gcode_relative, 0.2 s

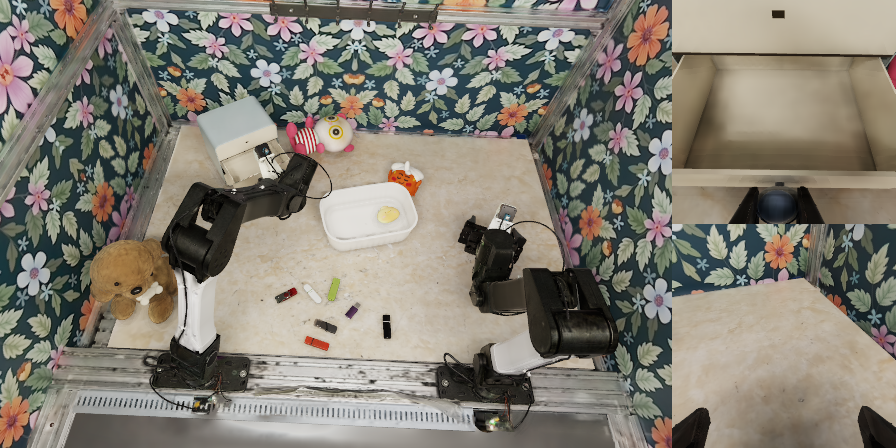R 354 -353 98, 90 -32 -31, -34 -94 1, 92. L 473 217 88, 70 47 -54, 56 -83 -1, 24. Camera -197 30 944, 54 0 -84, 4 -100 2

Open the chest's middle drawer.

T2 G91 G1 X0.5 Y-0.2 Z-0.1 A0.0 B0.0 C0.0 S12.2
